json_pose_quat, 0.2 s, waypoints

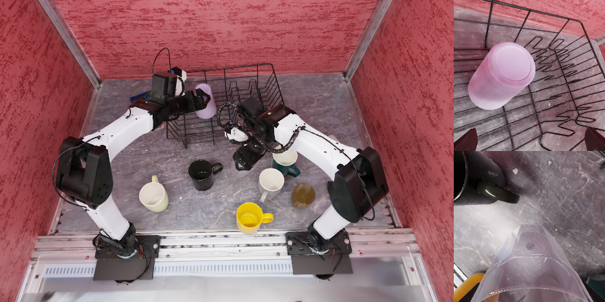R 241 -84 138, 3 29 -96, 75 -64 -17, 80. L 453 79 186, 64 -50 -59, -20 -84 50, 93. Camera -159 -29 889, 50 1 -87, -2 -100 -2
{"right": {"position": [0.241, -0.084, 0.138], "rotation": [0.126, -0.902, -0.407, -0.075], "gripper": 0.080}, "left": {"position": [0.453, 0.079, 0.186], "rotation": [0.282, 0.891, 0.003, 0.356], "gripper": 0.093}}

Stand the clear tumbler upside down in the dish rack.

{"right": {"position": [0.261, -0.074, 0.198], "rotation": [0.289, -0.845, -0.411, -0.186], "gripper": 0.063}, "left": {"position": [0.403, 0.080, 0.256], "rotation": [0.519, 0.775, 0.100, 0.346], "gripper": 0.094}}
